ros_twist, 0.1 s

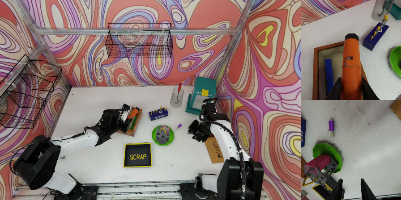R 249 -283 122, 22 26 -94, -64 -69 -33, 30. L 357 66 122, 70 -43 -56, -55 -84 -4, 28. Camera -124 -49 874, 64 -2 -77, -3 -100 0

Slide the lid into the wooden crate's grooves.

right_twist: {linear: {x: 0.033, y: -0.109, z: -0.041}, angular: {x: -0.26, y: 0.05, z: -0.66}}
right_gripper: {position: 0.030}
left_twist: {linear: {x: 0.075, y: 0.026, z: -0.012}, angular: {x: 0.08, y: 0.45, z: 0.58}}
left_gripper: {position: 0.000}
